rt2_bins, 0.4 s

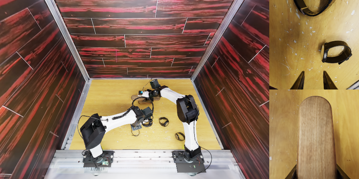R 447 -23 66, 20 58 -79, 97 -3 22, 49. L 199 65 92, 21 13 -97, -93 -27 -24, 33. Camera -107 56 889, 62 0 -78, 0 -100 0

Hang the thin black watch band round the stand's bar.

0 128 128 127 127 128 129 165 126 123 128 131 132 122 170
